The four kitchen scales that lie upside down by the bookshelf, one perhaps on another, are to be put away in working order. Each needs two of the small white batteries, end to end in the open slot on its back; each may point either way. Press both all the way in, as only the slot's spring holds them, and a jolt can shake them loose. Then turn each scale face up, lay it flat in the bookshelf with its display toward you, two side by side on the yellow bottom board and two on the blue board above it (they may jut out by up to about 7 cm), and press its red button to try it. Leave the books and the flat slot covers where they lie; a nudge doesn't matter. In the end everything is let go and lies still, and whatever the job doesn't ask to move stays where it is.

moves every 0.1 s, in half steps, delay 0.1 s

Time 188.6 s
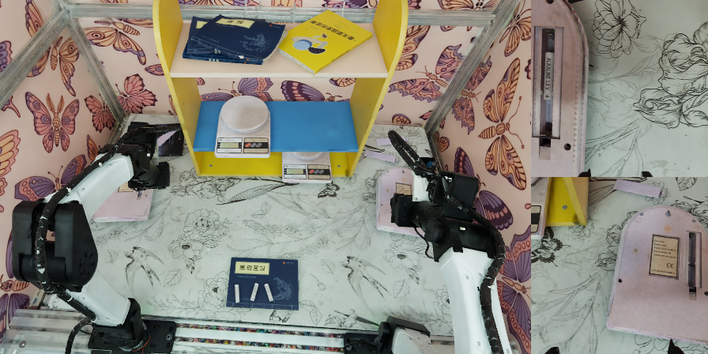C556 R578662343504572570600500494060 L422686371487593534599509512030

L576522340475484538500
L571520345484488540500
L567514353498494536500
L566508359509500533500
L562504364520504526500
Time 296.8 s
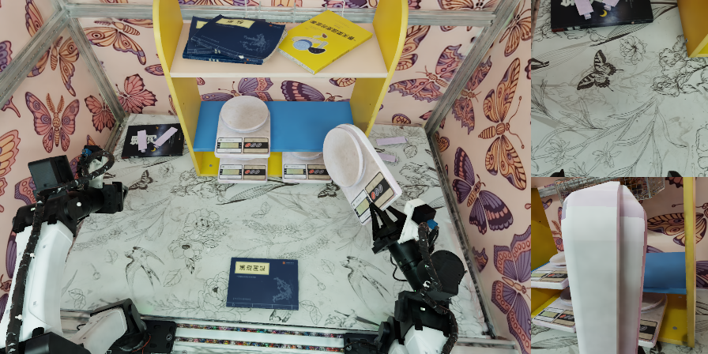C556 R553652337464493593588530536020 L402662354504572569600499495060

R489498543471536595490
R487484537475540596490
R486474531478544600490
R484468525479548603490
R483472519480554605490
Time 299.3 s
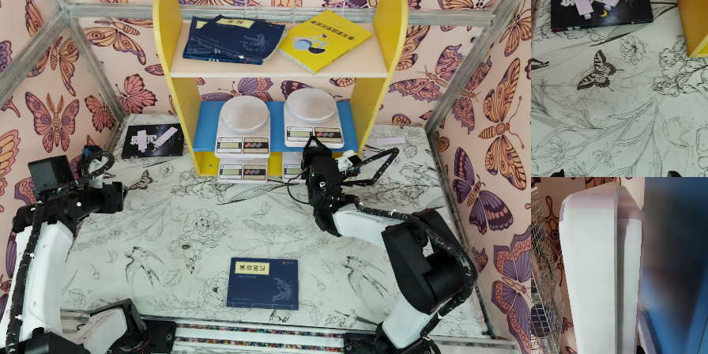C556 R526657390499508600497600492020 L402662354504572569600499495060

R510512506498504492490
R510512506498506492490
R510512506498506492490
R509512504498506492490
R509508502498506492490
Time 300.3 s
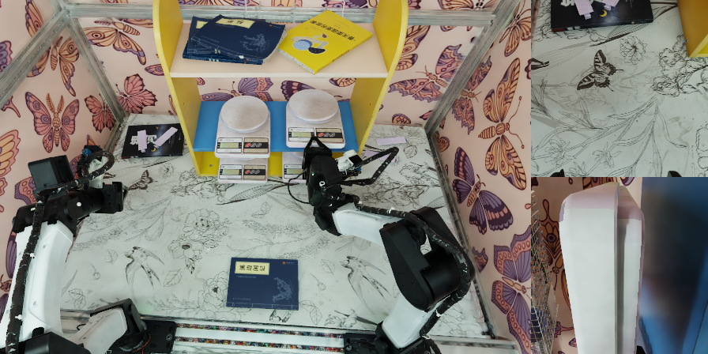C556 R527659391502509600500600491020 L402662354504572569600499495060

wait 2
R500502500
R498504501
R500508500
R500510500
R500516500
R500520500498500501490
R499524498
R499528498
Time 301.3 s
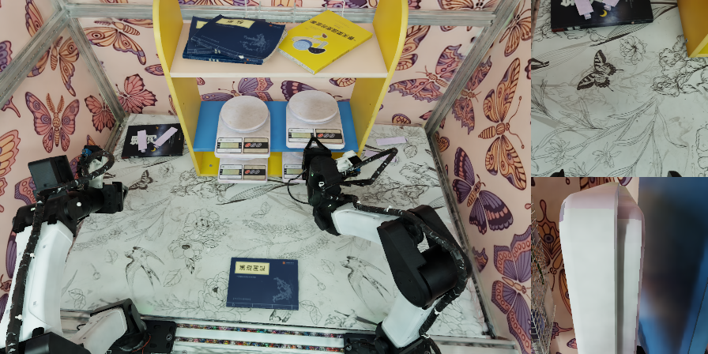C556 R527661391502510600500600490020 L402662354504572569600499495060

R501530496496500501490
R501532496
R502534493
R502536493494500502490
R502538493494500502490
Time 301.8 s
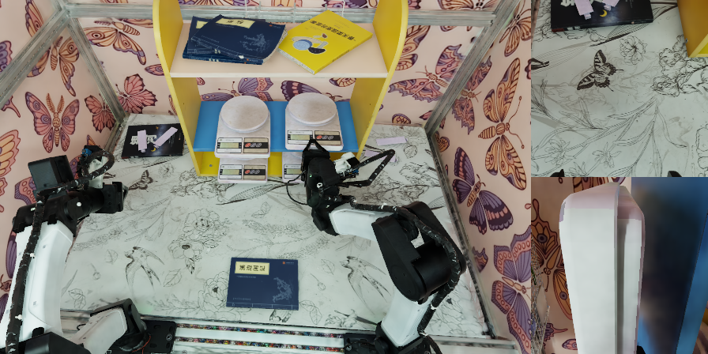C556 R527663392502510599501599490020 L402662354504572569600499495060

R504538491492500500490
R504536491494500502490
R503534489494500502490
R505532488
R505530488
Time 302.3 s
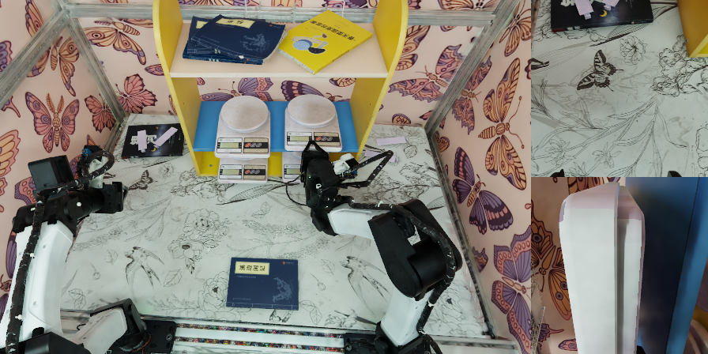C556 R527665393502510599501599490020 L402662354504572569600499495060

R505528488496500501507
R505528488499500502500
R505530488501500502514
R504530486502500501500
R504536486502500499500
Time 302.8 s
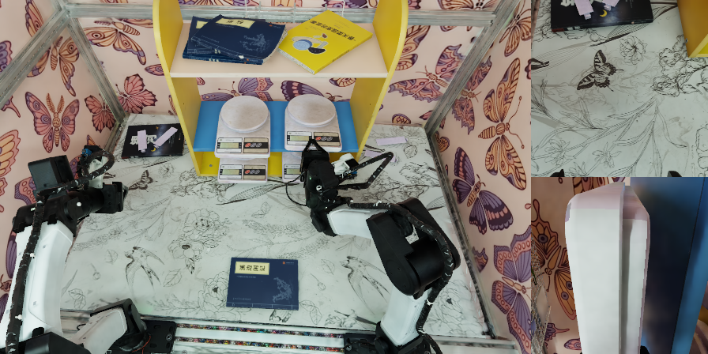C556 R527662393502504600498600496033 L402662354504572569600499495060

R504556484495500495494
R504568484490498493504
R504570484487498491500
R501570483487498489510
R502572485485498490505
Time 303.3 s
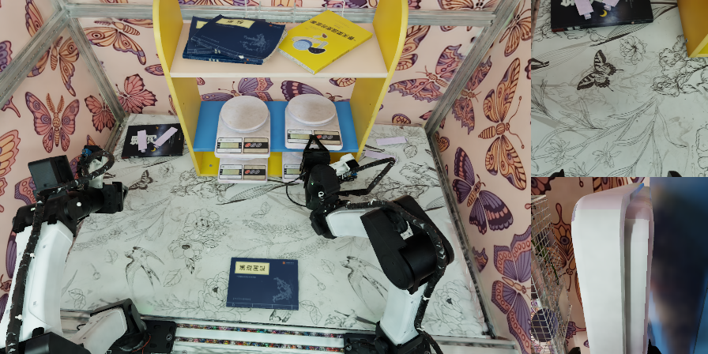C556 R527662392502497600495600503038 L402662354504572569600499495060

R502574485482498488509
R502574485480498489507
R502572485480498489500
R500572485480498489500
R500572485478498489500
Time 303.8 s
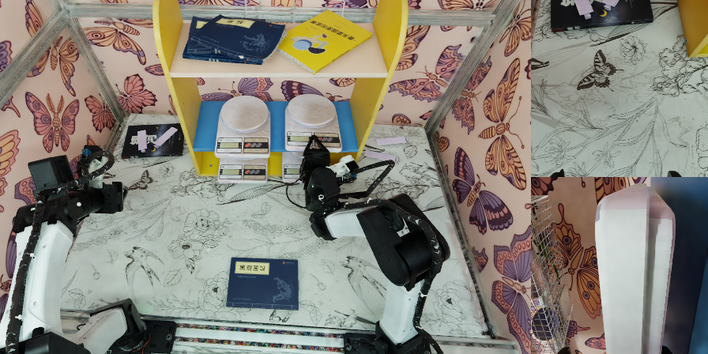C556 R527663392503495600495600505047 L402662354504572569600499495060

R500570485478498489500
R500570485478498489500
R500570485478498489500
R501562487480498489500
R500546492485498492500
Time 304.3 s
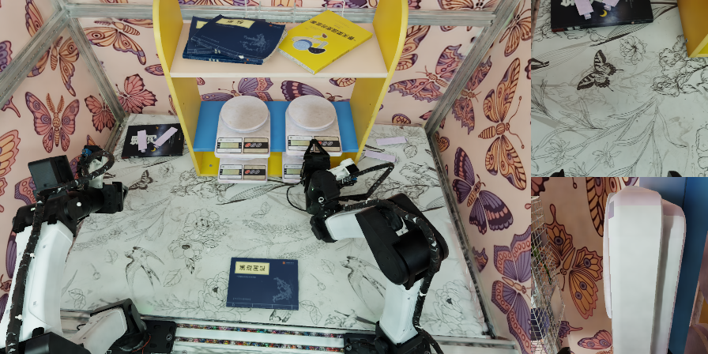C556 R528668391503500600498600500047 L402662354504572569600499495060

R499528496490498494500
R497524497491498496500
R498522499491498496500
R498518499493498496500
R498512501
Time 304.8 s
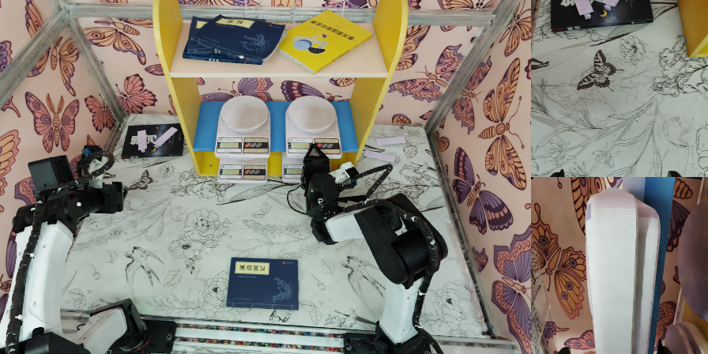C556 R528671391503504600500600496047 L402662354504572569600499495060

R498506499
hold
hold
hold
hold
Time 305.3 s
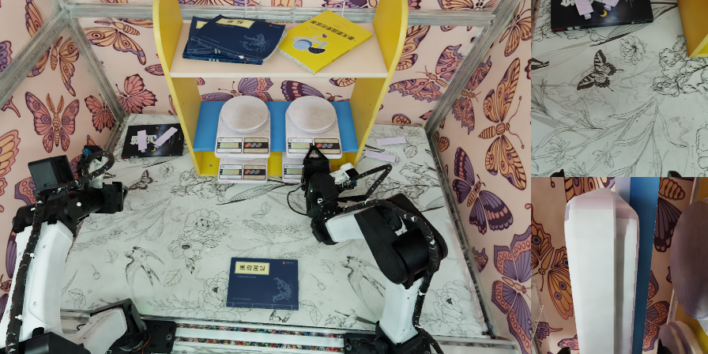C556 R528672390502505600501600495047 L402662354504572569600499495060

hold
R501496496
R501494489502502501500
R501494475
R502488464505504503500
R499480446503504503500
R500480434501504502500
R499482430494506502500
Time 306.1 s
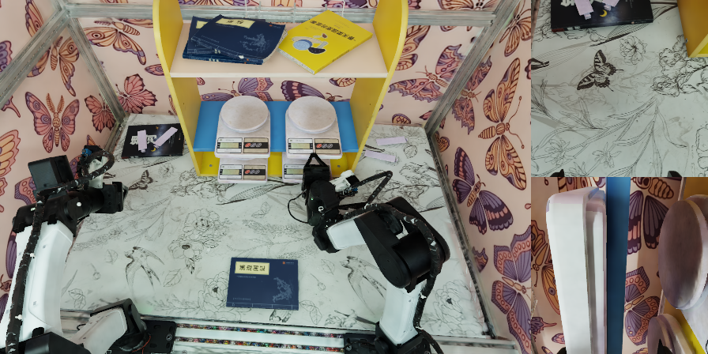C556 R528674383501508600502600492048 L402662354504572569600499495060

R500484434487506499500
R499480444482506501460
R499480451475506501460
R500484465469506500471
R499490475465504500493
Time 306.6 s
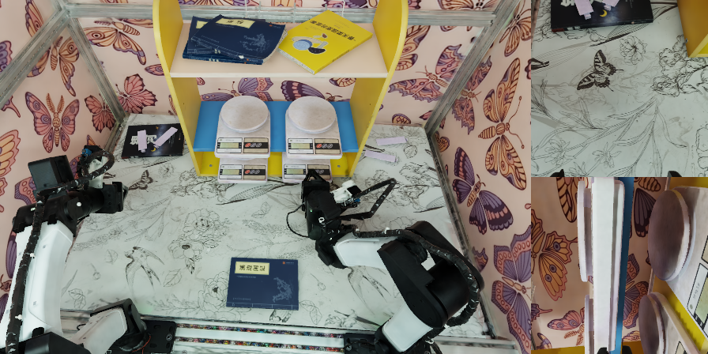C556 R526671372500518598505598482000 L402662354504572569600499495060

R500482494463504500500
R501474504463504502500
R503468512461504503500
R508466514461502501500
R517466518459504501500
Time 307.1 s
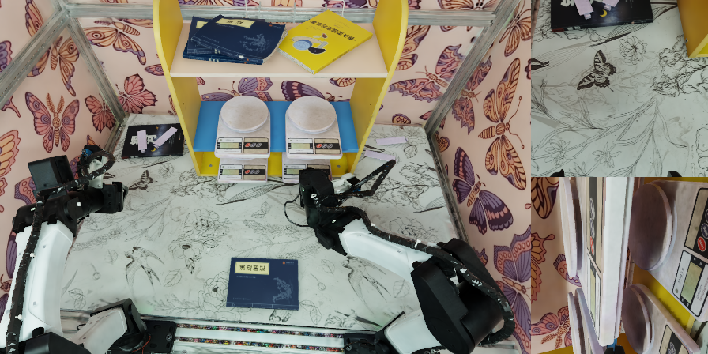C556 R524665374500538592506592462000 L402662354504572569600499495060

R519468517457504502500
R519482522455504504500
R517502524454504505500
R518522526458504506500
R518526526462506506500
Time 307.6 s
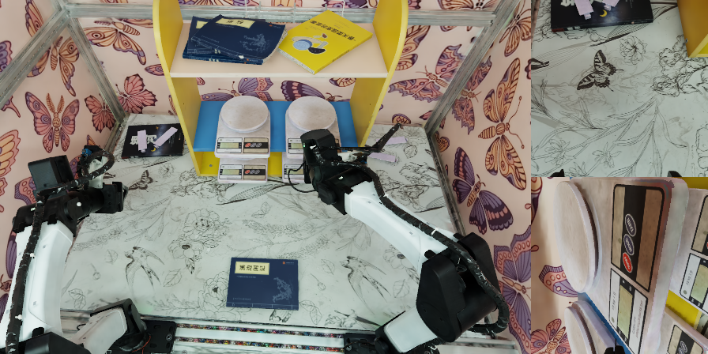C556 R527659382501557582503582443000 L402662354504572569600499495060

R515518523475506507500
R510508522486506508500
R510500514493506506500
R508492512499506504500
R507486510501506504500
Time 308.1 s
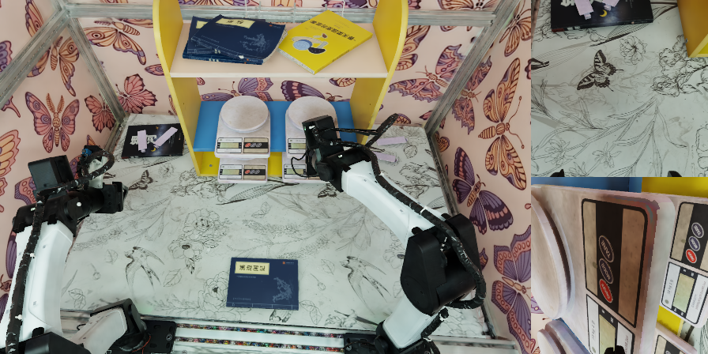C556 R528664386501567574502574433000 L402662354504572569600499495060

R505482509504506505500
R505480509504506505500
R507480509504506505500
R507480509504506505500
R506484507503504503500
R503492503
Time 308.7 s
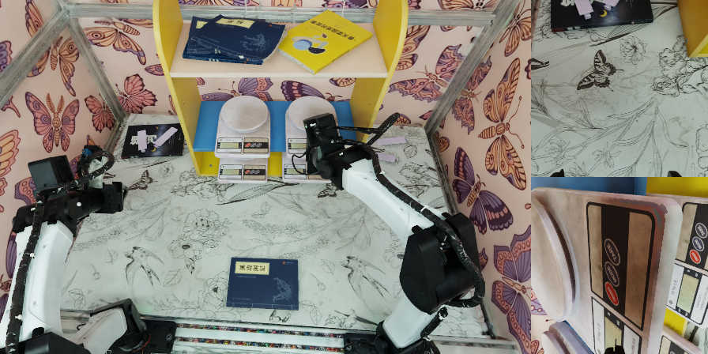C556 R529662387501566575499575434000 L402662354504572569600499495060

hold
hold
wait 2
R501500504
R502500506
R504504513
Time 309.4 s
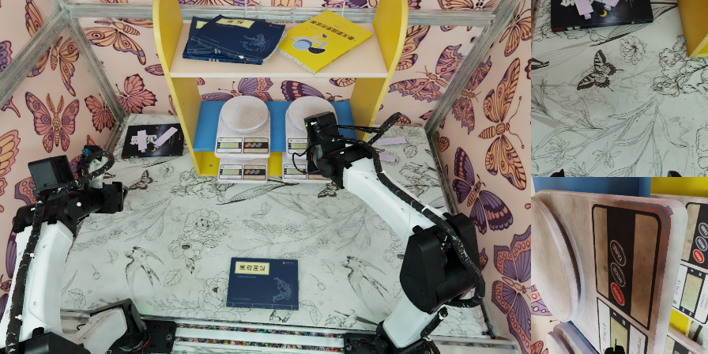C556 R529662388501566575499575434000 L402662354504572569600499495060

R507506519
R511510526
R512512530502496499500
R510512528
R508510527506496498500
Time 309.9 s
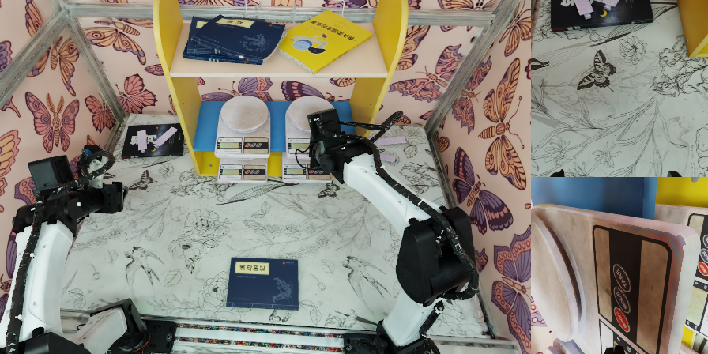C556 R533665391503567574497574433000 L402662354504572569600499495060

R500506523506496500500
R497506519506496500500
R497508513506496500500
R496512509506496498500
R497518503504494499500
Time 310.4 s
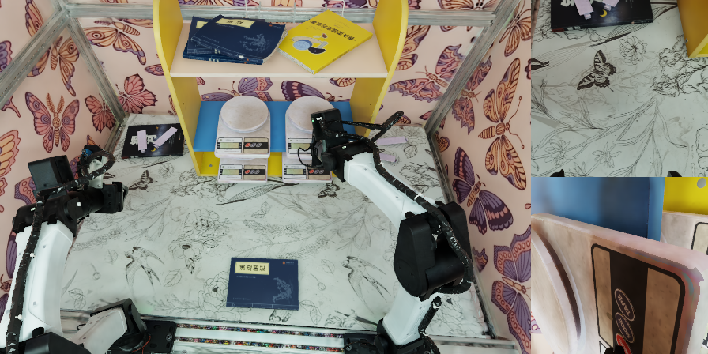C556 R533665394502566575496575434000 L402662354504572569600499495060

R499526496
R500532492
R500526492
R500522492
R501524487496496495500
